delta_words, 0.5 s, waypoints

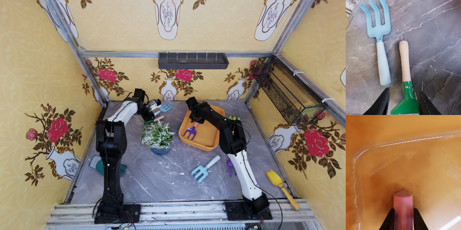R 188 772 608, 25 87 43, 85 1 -53, 24. L -140 708 582, 33 88 35, 57 11 -81, 36. Camera 796, 0 77 64, 100 0 0

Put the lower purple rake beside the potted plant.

R right 12 up 82 near 32 tipnear 1 close 12 L right 0 open 1
